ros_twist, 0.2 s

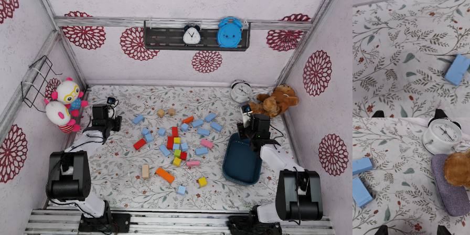R 416 -293 134, 81 6 -59, 21 -96 18, 47. L 443 324 118, 75 1 -66, -10 -99 -12, 47. Camera -146 18 981, 57 1 -82, 2 -100 1

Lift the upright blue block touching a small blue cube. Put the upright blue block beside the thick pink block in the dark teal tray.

right_twist: {linear: {x: 0.036, y: 0.052, z: -0.001}, angular: {x: -0.16, y: 0.49, z: 0.44}}
right_gripper: {position: 0.047}
left_twist: {linear: {x: 0.043, y: -0.053, z: 0.014}, angular: {x: 0.11, y: 0.43, z: -0.38}}
left_gripper: {position: 0.046}
